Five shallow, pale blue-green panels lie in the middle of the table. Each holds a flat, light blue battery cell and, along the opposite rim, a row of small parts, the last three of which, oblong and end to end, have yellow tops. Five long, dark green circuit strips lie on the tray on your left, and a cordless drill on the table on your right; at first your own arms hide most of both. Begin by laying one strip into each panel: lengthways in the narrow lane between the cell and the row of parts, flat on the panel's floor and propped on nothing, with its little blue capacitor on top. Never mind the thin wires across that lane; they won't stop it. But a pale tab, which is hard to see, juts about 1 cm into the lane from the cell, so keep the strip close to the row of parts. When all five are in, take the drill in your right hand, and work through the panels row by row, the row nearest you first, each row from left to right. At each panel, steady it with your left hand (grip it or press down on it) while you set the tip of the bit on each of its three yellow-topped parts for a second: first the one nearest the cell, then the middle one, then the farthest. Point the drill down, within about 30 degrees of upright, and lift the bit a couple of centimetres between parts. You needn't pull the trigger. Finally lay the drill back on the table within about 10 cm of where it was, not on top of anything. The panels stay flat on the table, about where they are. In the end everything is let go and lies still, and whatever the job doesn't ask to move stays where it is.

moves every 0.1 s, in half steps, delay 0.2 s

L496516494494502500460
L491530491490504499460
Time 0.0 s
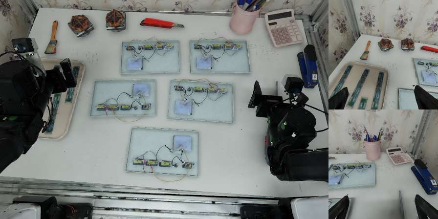C565 R575646343512514598599499488096 L418630351486538592599496517095

L481558481478506498463
L474582472466510498484
L482574475468510500492
L488580473464514501500
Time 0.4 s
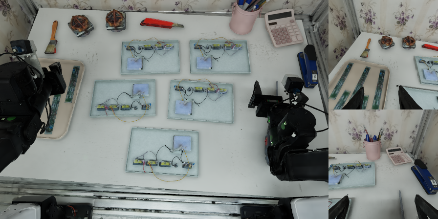C565 R575646343512514598599499488096 L416633350487541590598495517044

L490586471460518499500
L482596467454518499500
L481596465452520500500
L484582467458522501500
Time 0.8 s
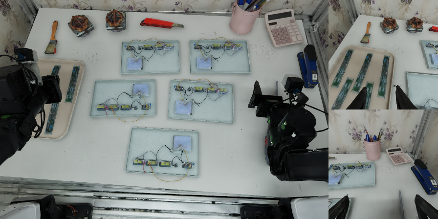C565 R575646343512514598599499488096 L412645346491557582599497513040

L484564471464520501500
L486550475470518502500
L493530484480514501500
L491520487488512501500
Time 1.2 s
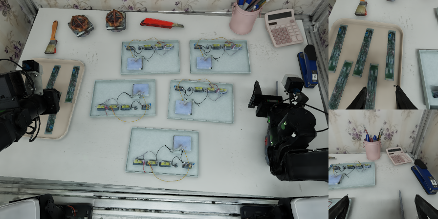C565 R575646343512514598599499488096 L408659341496574567600499508040

L487514485490510501500
L485514485492508499500
L487514485492508499500
L491514487492508499500
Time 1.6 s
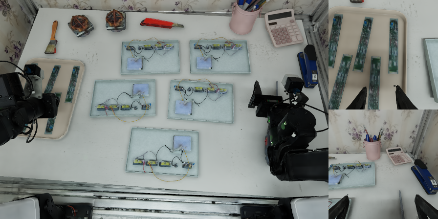C565 R575646343512514598599499488096 L406663338497578562600500504040

L491514485492506499500
L493514484492506499500
L493514484492506499500
L495514486492506499500
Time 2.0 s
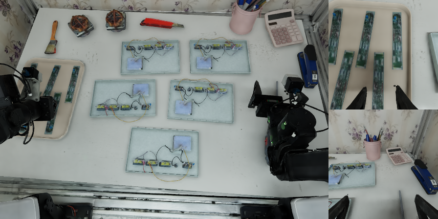C565 R575646343512514598599499488096 L404664336498580560600501502040

L497512488494504498500
L501510492496504498500
L502506494496504496500
L502506494
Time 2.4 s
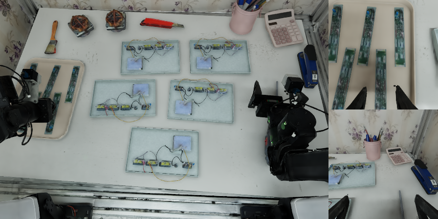C565 R575646343512514598599499488096 L403665335498581559600501501040

L502506494
L502504496
hold
hold
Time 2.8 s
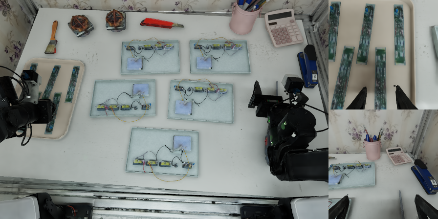C565 R575646343512514598599499488096 L403666334500582558600500500040

L498498502
L498496504
L498496504
L498498502
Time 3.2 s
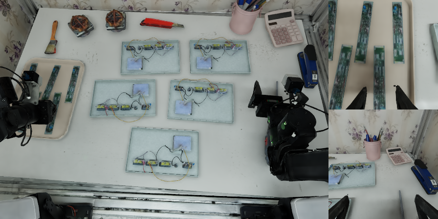C565 R575646343512514598599499488096 L403666334501582557600499499040

hold
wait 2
L496518500
L494532500
L494542500502500502500
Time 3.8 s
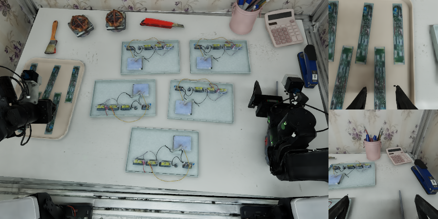C565 R575646343512514598599499488096 L403666334501582557600499499040

L498538498
L500530498
L498522502
L498522500
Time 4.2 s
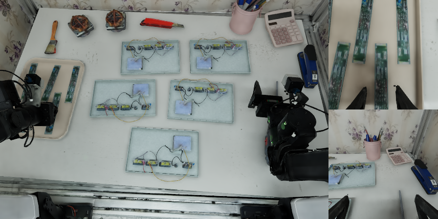C565 R575646343512514598599499488096 L402672334501582557600499500040

L500520496
L503518492
L505518488498500500500
L505522486496500498500
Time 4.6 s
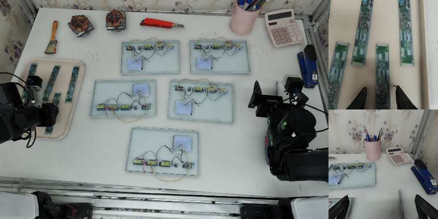C565 R575646343512514598599499488096 L402674335500582558600500500040

L505520486
L505518486
L503512488
L503510490
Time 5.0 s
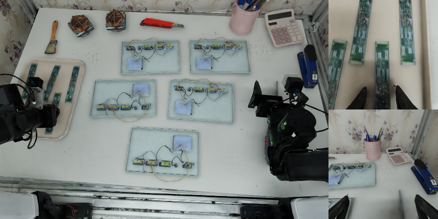C565 R575646343512514598599499488096 L402675335500582557600500500040

L503510490
L503510490
L503510492
L503508492
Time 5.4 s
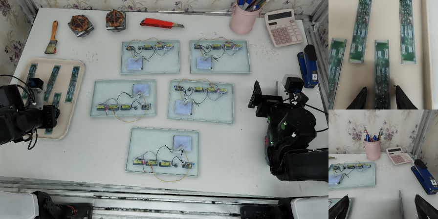C565 R575646343512514598599499488096 L402676334500582557600500500040

L503508492
L503508490
L503508490
L503508490
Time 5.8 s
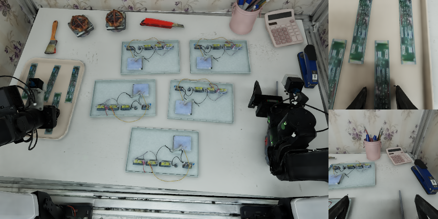C565 R575646343512514598599499488096 L402676334500581558600500500040

L503508490
L503508492
L503508492
L503508492
L503506492
L504506494
L504506494496500498476
L504506494496500498476
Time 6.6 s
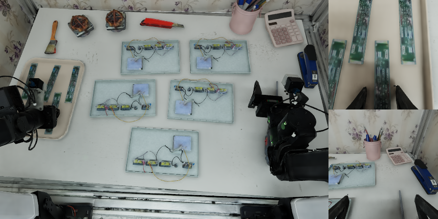C565 R575646343512514598599499488096 L402676334500581558600500500040

L504506494496500498487
L504506494496500498493
L504506494496500498493
L504506494496500498493
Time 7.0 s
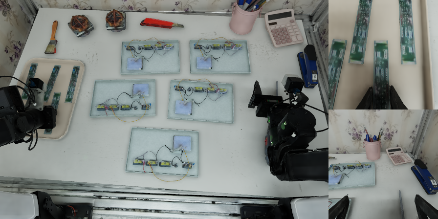C565 R575646343512514598599499488096 L402676334500581558600500500023

L502462498498500500490
L502420502
L500422504
L493432521510500503490
L490452529514500505490
L489458535519500507490
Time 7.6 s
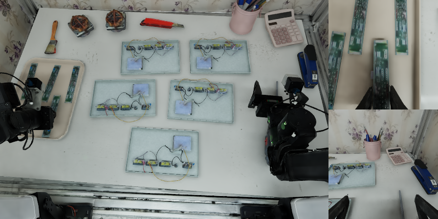C565 R575646343512514598599499488096 L404672330503586552600497500023

L504428556523504508490
L520402575525506510490
L541404589525516512490
L553426588523522514490
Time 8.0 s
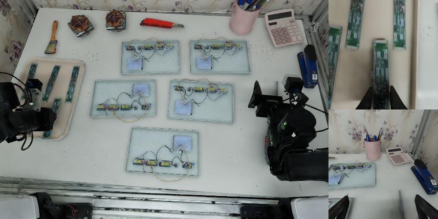C565 R575646343512514598599499488096 L405670329504587549600496499023

L545456571517520513490
L547474569515524513490
L550472577517530515490
L544466577521530514490
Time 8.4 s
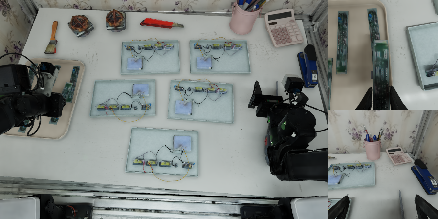C565 R575646343512514598599499488096 L415664338508585552599499486023

L548462583523534516490
L554462586525538516490
L544462579525532514490
L550462581527538514490
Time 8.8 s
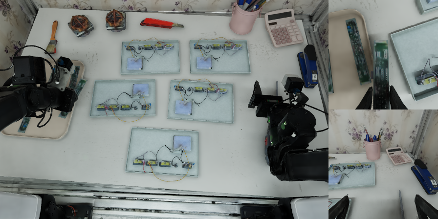C565 R575646343512514598599499488096 L424665343513586549595503470023

L556462584529542514490
L546462579527534510490
L558462580529540508490
L562460582529544508490
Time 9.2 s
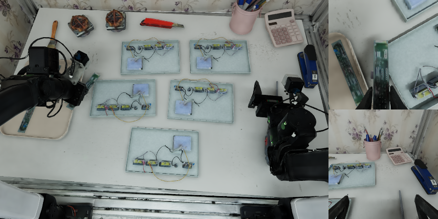C565 R575646343512514598599499488096 L431665350517586548588508454023

L575460591531550508490
L585462592531556508490
L588464586531558508490
L586466584531558506490
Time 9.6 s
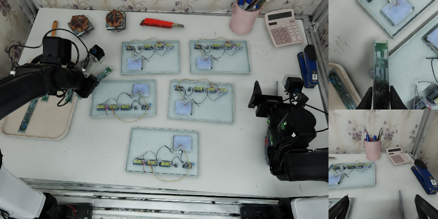C565 R575646343512514598599499488096 L440664358524584548577514437023

L588468582531558506490
L588468580530558504490
L590468578530558502490
L592468578530558502490
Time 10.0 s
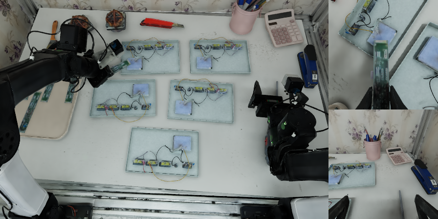C565 R575646343512514598599499488096 L451664367533582546557521420023

L570468559526544500490
L572470557524544498490
L576472557524544498490
L570472559524538496490
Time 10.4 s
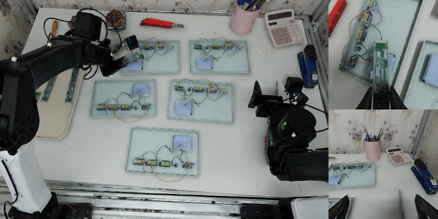C565 R575646343512514598599499488096 L462664375542580542536528411023

L576476555524540496490
L576478551522540496490
L576476557522538494490
L559478542520530495490
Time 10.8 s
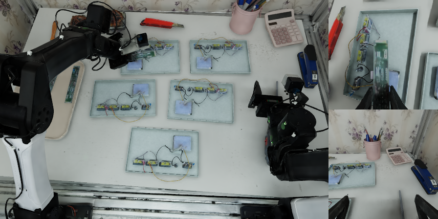C565 R575646343512514598599499488096 L471664382549579538520532407023

L550482530516524495490
L544484529514520495490
L547482537516518495490
L547482533516516493490
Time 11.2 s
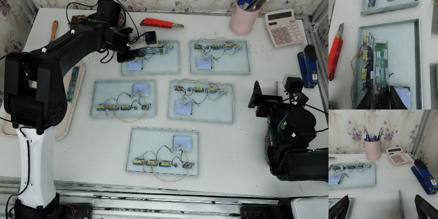C565 R575646343512514598599499488096 L477664386553578534508535407023

L542484527514514493490
L538482525514512493490
L536480529516512493490
L536480529516512493490
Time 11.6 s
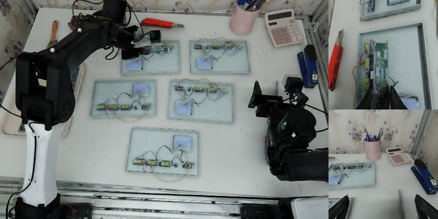C565 R575646343512514598599499488096 L481665389555577532504536407023

L538480529516512493490
L534480524514510493490
L527478518514508493490
L523478516514506493490
